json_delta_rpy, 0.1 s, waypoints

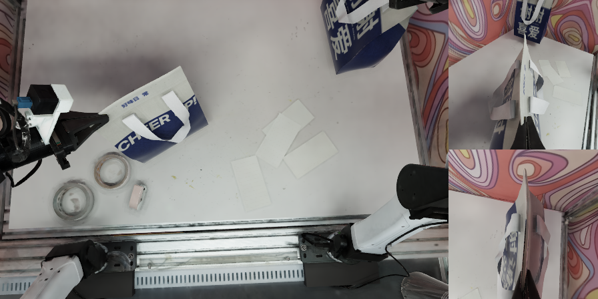R 514 -362 304, 68 3 -74, 16 -98 11, 2. L 277 189 284, 43 -80 -42, -85 -51 9, 2. Camera 128 -26 773, 17 0 -99, -4 -100 -1

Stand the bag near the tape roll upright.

{"right": {"position": {"x": -37.4, "y": -7.0, "z": 3.1}, "rotation": {"roll": 6.5, "pitch": 4.7, "yaw": -36.9}, "grip": 0.00}, "left": {"position": {"x": 102.2, "y": -31.0, "z": 2.2}, "rotation": {"roll": 0.2, "pitch": -1.7, "yaw": -16.2}, "grip": 0.00}}
